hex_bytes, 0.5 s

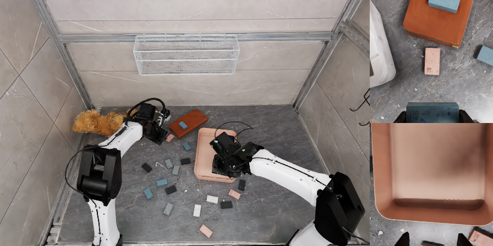R 140 769 420, -11 92 37, 97 18 -14, 44. L -116 790 598, 28 86 43, 83 2 -56, 43. Camera 885, 0 76 65, 100 1 0

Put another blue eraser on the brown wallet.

61A6E57CF7826DA80B83CA9E7CF9957057D699DAB0
